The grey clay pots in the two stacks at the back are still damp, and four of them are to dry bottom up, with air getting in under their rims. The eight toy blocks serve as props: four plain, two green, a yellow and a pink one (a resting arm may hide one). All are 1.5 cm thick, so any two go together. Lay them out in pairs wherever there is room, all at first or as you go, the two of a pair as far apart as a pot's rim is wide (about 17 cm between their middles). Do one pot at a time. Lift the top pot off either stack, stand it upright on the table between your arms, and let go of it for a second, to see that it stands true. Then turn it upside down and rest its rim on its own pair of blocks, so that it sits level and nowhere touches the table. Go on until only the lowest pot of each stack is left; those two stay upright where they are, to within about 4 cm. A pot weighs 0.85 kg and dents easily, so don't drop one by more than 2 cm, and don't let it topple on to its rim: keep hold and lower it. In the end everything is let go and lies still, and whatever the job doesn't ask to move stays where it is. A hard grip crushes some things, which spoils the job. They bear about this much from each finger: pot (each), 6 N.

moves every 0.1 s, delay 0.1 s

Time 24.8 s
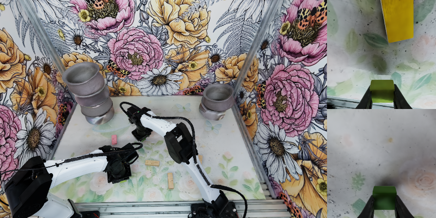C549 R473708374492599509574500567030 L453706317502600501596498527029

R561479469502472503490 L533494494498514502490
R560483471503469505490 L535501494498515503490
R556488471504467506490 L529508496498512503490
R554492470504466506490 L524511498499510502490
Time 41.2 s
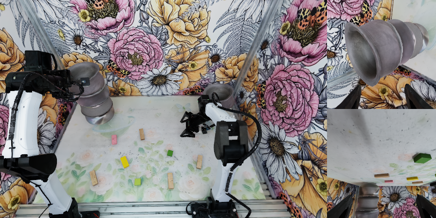C549 R528689379436577506492501400093 L401619390500568573508573432066

hold
L500505509500500500511
L500514519499500500511
L500522528498500500506
L500529535
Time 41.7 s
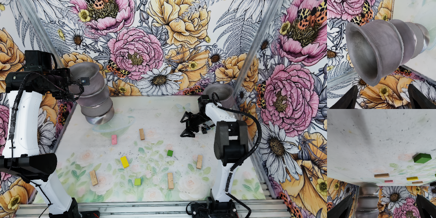C549 R528689379436577506492501400093 L400619392500568573508573432076

L501533531497501500500
L501532524496501500500
L502533517494501500500
L503536514493501500500
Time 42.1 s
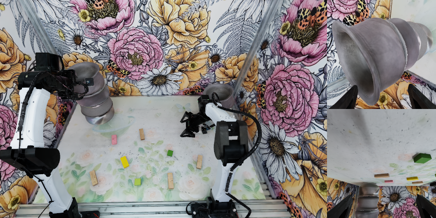C549 R528689379436577506492501400093 L400627399500571571509571430076

L503536514493501500500
L502533515495501500500
L502522519497501500500
L502514520
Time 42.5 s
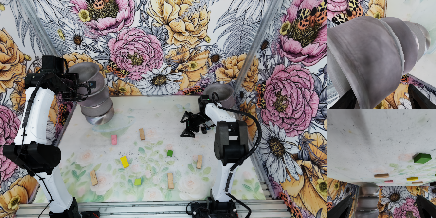C549 R528689379436577506492501400093 L400634401500574567509567426076

L502510517499501500495
L502509508498501500495
L503510504497501500495
L503508505498501500495
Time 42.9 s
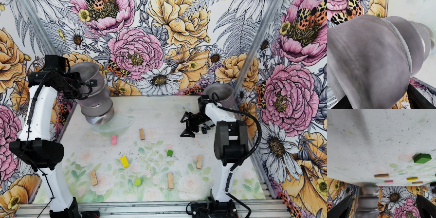C549 R528689379436577506492501400093 L399635405500574567509567426072

L503508505498501500495
L503508505499501500495
L503508505
L502507506
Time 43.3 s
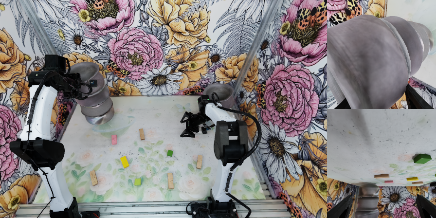C549 R528690379437577506492501400093 L399635404500575566509566426066

L502507506
L502506505
L502506505
L502505504
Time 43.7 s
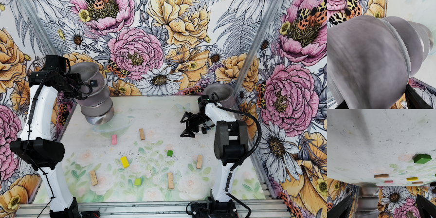C549 R528690379437577506492501400093 L400636405500575567509566426065

L502505503
L501506503
L501506503
L502506502
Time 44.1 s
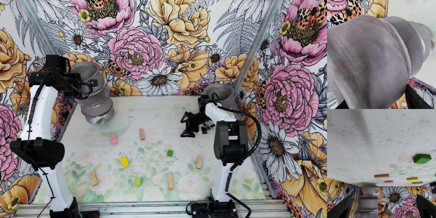C549 R528690379437577506492501400093 L400635405500574567509567426065

L502507500
L502508499497500500500
L502508499
L502508499497500500495
L501508499497500500495
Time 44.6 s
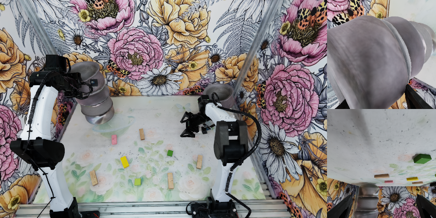C549 R528690379437577506492501400093 L400635406500573568509568427064

L501507499
L501507499
L501507499
L501506499
L501506499
L501506499
L501506499
L501507499
L501507498
L501507498
L501507498
L501507498
L500507498497500500495
L500507498497500499495
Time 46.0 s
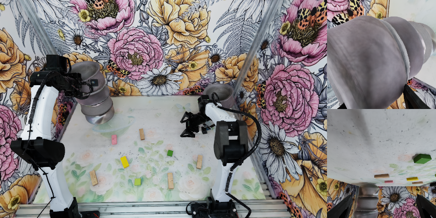C549 R528690379437577506492501400093 L400635406500573568508568427060

L500506498
L501506498
L501506498
L500506498
L500506498
L500506498
L501506498
L501506498
L501506498
L500506498
L500506498
L500506498
L501507495497500500510
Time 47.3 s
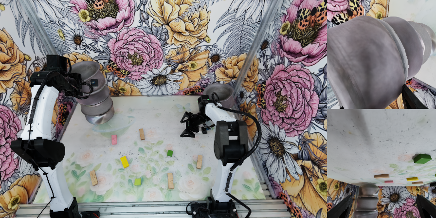C549 R528690379437577506492501400093 L400636406500573568508568427056

L501507492498500500510
L501509488497500499506
L501512484495500499500
L501513487495500499500
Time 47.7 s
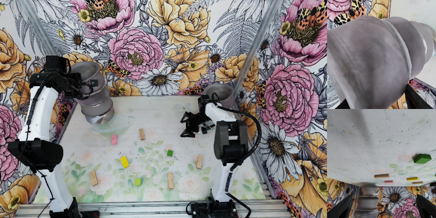C549 R528690379437577506492501400093 L400635405500572569508569428065

L501512491496500499500
L501513494496500499500
L500515494495500499500
L500514496495500499500
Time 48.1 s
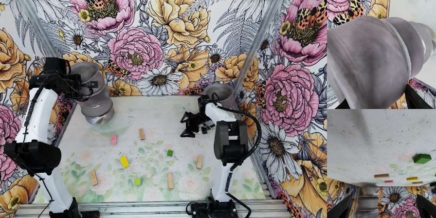C549 R528690379437577506492501400093 L400636404500572570508570429065

L500513498494500499500
L500513500494500499500
L500512502494500499500
L500512501495500499500
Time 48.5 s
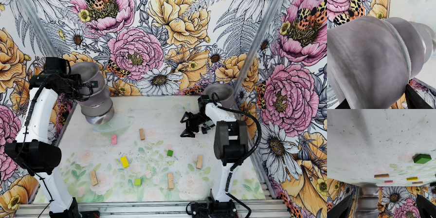C549 R528690379437577506492501400093 L400635405500572570508570429065

L500513499495500499500
L500514497494500499500
L500514497494500499500
L500514497494500499500
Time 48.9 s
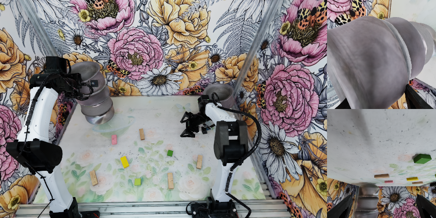C549 R528690379437577506492501400093 L400635406500571570508570429065

L500514497494500499500
L500514496494500499500
L500514496494500499500
L500512493494500499500
L500509489494500499500
L501507486494500499500
L501505484494500499500
L501505484494500499500
L501505484494500499500
L501507485495500499500
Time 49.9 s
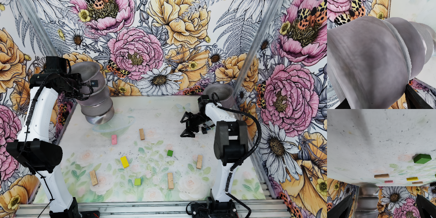C549 R528690379437577506492501400093 L400635405500572570508569428065

L500508487495500499500
L500509490496500499500
L500510492496500499500
L500509494496500499500
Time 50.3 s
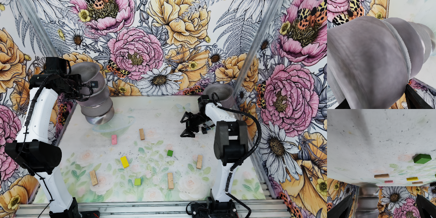C549 R528690379437577506492501400093 L400636404500572569508569428065

L499508497495500499500
L499508496495500499500
L499508496495500499500
L500508496496500499500
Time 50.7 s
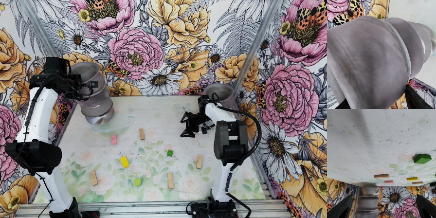C549 R528690379437577506492501400093 L400636404500572569508569428065

L500508496496500499500
L499508496496500499500
L499508496496500499500
L500508496496500499500
L499508496496500499500
L499508496496500499495
L500508496496500499495
L500508496496500499495
L499507497496500499495
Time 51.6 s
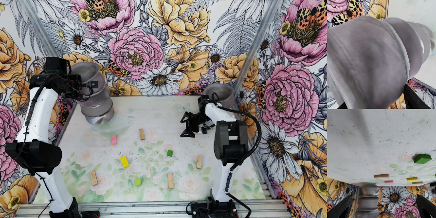C549 R528690379437577506492501400093 L400636404500573569508568428061

L499507497496500499495
L499506497497500500495
L499505497
L499505497
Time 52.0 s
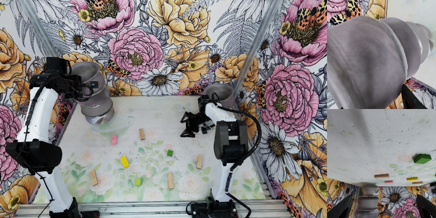C549 R528690379437577506492501400093 L400637404500573568508568427055

L499505497
L499505497
L499505497
L499505497
L499505497
L499505497
L499505497
L499505497
L499505497
L499505497
L499505497497500500495
L499505497497500500495
L499505497497500499495
L499504498
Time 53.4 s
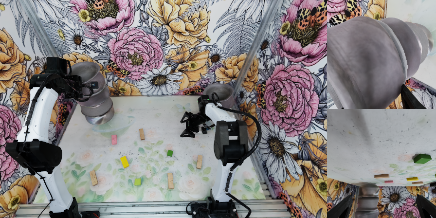C549 R528690379437577506492501400093 L400637404500574568508567427053

L499505498
L499504499
L499495504503500500507
L498486510508500500500
L498480513511500500500
L498473515514500500500
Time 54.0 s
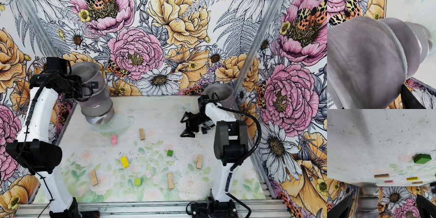C549 R528690379437577506492501400093 L400637404500574568508567426053

L498465514516500501500
L498457512518500501500
L498448511521500501500
L498439511524500501500
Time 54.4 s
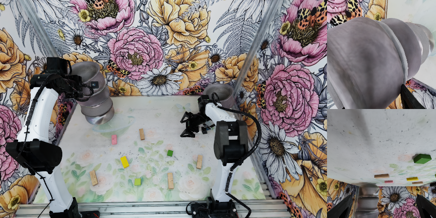C549 R528690379437577506492501400093 L401637404501573568508568427052

L498432510526500501500
L498424508528500501500
L498426507527500501500
L498432501523500501500
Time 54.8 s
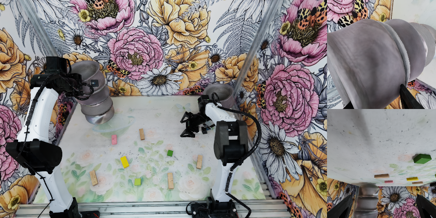C549 R528690379437577506492501400093 L401634407500568573507573432051

L499440494518500501500
L500500500500500500500
L500500500500500500500
hold
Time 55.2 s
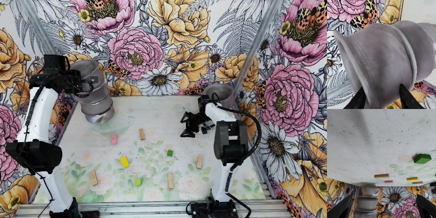C549 R528690379437577506492501400093 L400630410500564577507577437050

L499498499
L499497498
L499496497
L499496497
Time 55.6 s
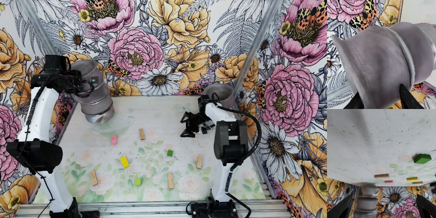C549 R528690379437577506492501400093 L401631410500564577507577436050

R481486501508495502500 L499497494499500500500
R462473501516490503500 L499498492498500500500
R445460500522485504500 L499499490497500499500
R438448500527483506500 L499500488496500499500
R440442503529483508500 L499501486494499499500
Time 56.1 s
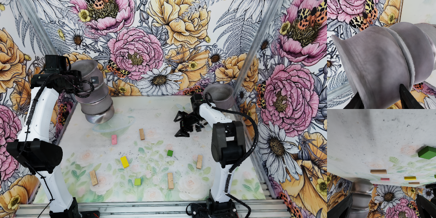C549 R517686378435576506503511401093 L401631410500564577507577436050

R443441506530484509500 L499502484493499499500
R442440508530483510500 L498502483493499499500
R440437508532482511500 L498502484493499499500
R438433507533482513500 L498502485494499499526
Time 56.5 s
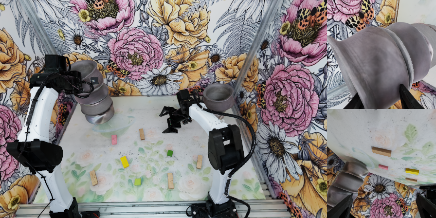C549 R498675379430570511519533407093 L401631408500567574507574433050

R439432506534481514500 L498502486494499499526
R439432506533481515500 L498501486495499499514
R438432506533481515500 L497498487497499499500
R437436507532481516500 L497496486497499500500
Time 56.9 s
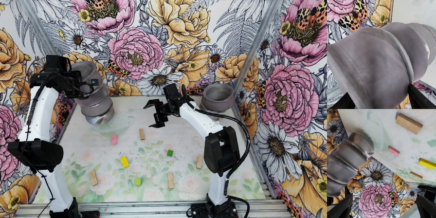C549 R479659379420559514529558424093 L401634406501570571508571430075

R436444506531480515500 L497495485497499500500
R437447505530480515500 L497495484496499499500
R438444503530480516500 L496494483497499499500
R458454502524486513500 L496492485
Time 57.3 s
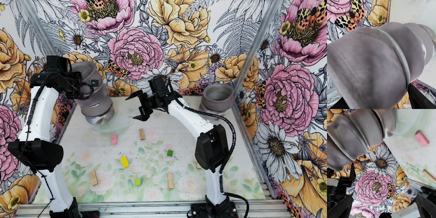C549 R459646381412545511533578446093 L401635405501572569508569428075

R477466500517491510500 L498491487
R492478499511495507500 L499491487
R496481501509497506500 L498491487
R496482502509497505500 L497492487
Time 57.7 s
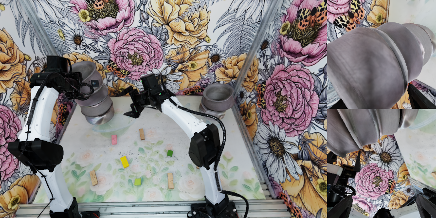C549 R451640380408539508532585457093 L401635405501572569508569428075

R497482502509498505500 L497491487
R497484501507498504500 L499491488
R498487501506499504500 L499490490
R499490500504499502500 L498489491
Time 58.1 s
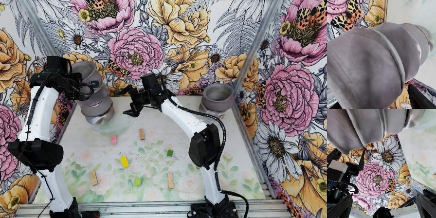C549 R450638381407536508530588462093 L401636404501574567508567426075

R500494500 L498490493
R501496499 L498493497
R501498499 L498497500
L498499502
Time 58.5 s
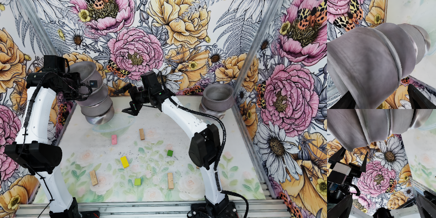C549 R450636381406534509529589466093 L401633401501574568508567427075

L499499503
L499499503
L500499503
R501502499 L500499503
R501502499 L500499503
L500500502
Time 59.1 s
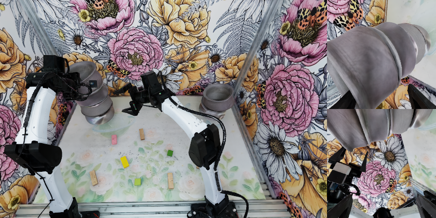C549 R450636381406534508529589466093 L401633401501573568509568427075

L500501502
L500502502
L500502502
L500502502
L499502502
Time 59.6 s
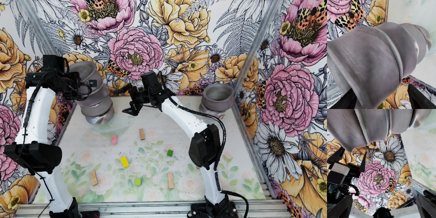C549 R450636381406534508530589465093 L401633402501573568509568427075

L500503501
L500503501
L500503500
L497507502498500500500
L495510503497500499500
L495510503
L495512504497500499500
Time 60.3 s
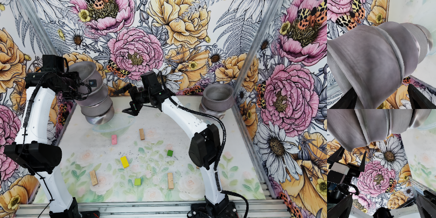C549 R450636381406534508530589465093 L400633402501573569509568428076

L497513505496501499500
L497514506496501499500
L498514506496501499495
L498512504497501499495
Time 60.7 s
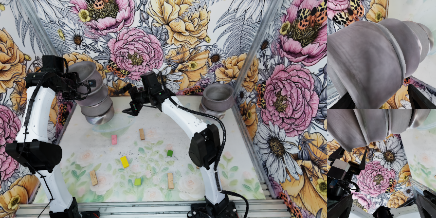C549 R450637381407535508530589465093 L399635403501574568510567427075

L500507504498501499495
L501506504498502499495
L501506504
L500506502
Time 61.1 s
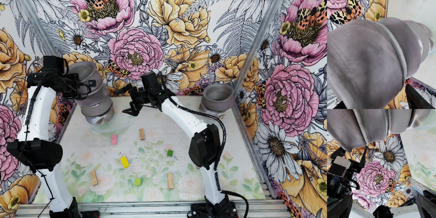C549 R450637381407535508530589465093 L398636404501574567510567426068

L500506500
L500505500
L501505500
L501505499
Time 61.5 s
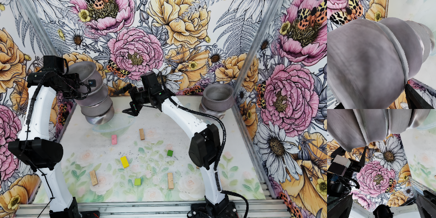C549 R450637381407535508530589465093 L398636405502574567510567426067

L501504499
L500502499
L500500499
hold
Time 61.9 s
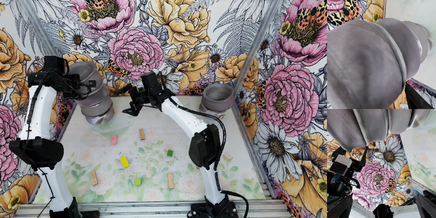C549 R450637381407535508530589465093 L398637405503575566510565425067

hold
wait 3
L500500500501499500495
L500500500501499500495
hold
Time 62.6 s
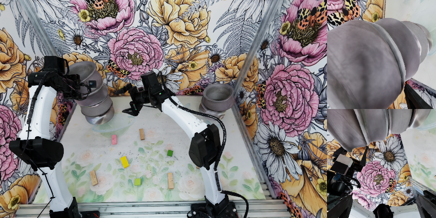C549 R450636381407534508530589465093 L398638405503575566510565425064

L500498498
L501497498
L501496497
L500498498
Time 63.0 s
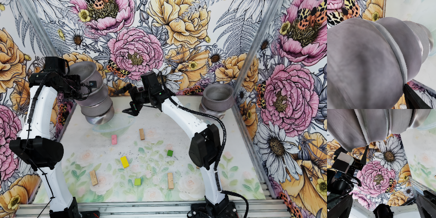C549 R450636381407534508530589465093 L398639406503575566510565425063

L500500499499500500500
hold
hold
hold
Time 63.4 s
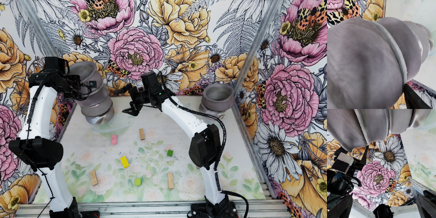C549 R450636381407534508530589465093 L398638405503575566510565425063

hold
hold
L500504502
L500505503
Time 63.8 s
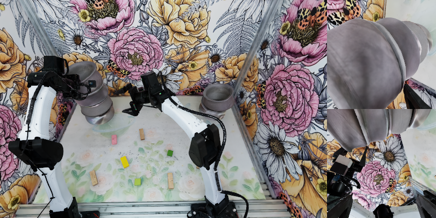C549 R450636381407534508530589465093 L398637404503575566510565425063

L500506503
L500504503
L500502502
L500502501
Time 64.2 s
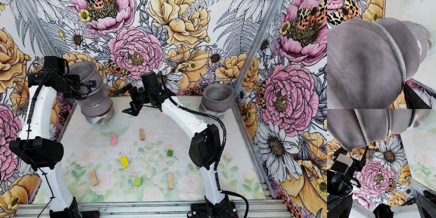C549 R450636381407534508530589465093 L398638405503576565510565425063

hold
hold
hold
L500500500500500501495
L500500500500500501495
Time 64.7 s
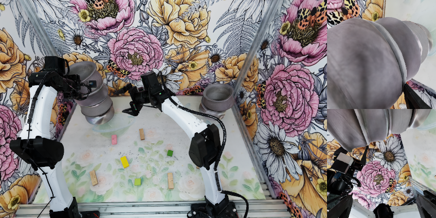C549 R450636381407534508530589465093 L398638405503576565510565425062

hold
L501502498
L500501498
L500502498
hold
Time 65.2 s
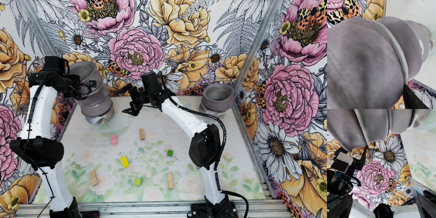C549 R450636381407534508530589465093 L398638406502575566510565425059

hold
L500499498
L500498498
L500498498
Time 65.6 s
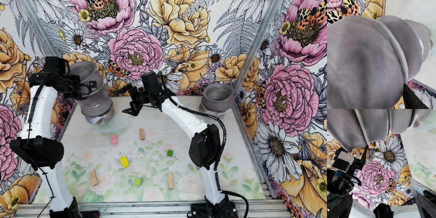C549 R450636381407534508530589465093 L398639406502576565510565424058

L500499498
L500498498
L500498498
L500499498
L500498498
L500499498
L500498498
L501498499
L500498499
L500498499
L500498499
L501498500
L500498500
L500497500
L500497500
L500497500
L500497500
L500497501
L500497501
L500497501
L500497501501500500495
L500497501501500500495
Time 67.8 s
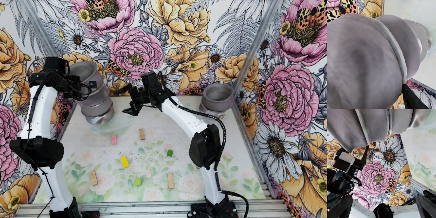C549 R450636381406534508530589465093 L398639405502576565510564424057

hold
hold
hold
hold
hold
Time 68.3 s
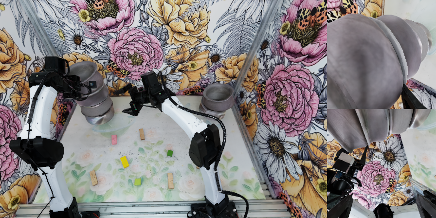C549 R450636381406534508530589465093 L398639405502576565510564424054

hold
hold
L500502502
L500502502
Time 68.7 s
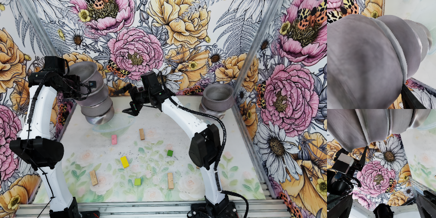C549 R450636381406534508530589465093 L398638405502576565509565424054

L500502502
L500502502
L500502502
L500502502
L500502502
L500502502
L500502501
L499502502
L500501502
L500501501
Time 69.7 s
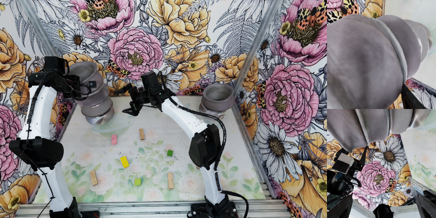C549 R450636381406534508530589465093 L398638405502576565509565424054

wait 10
L500501501500500499506
L500501501500500499506
hold
L501502500
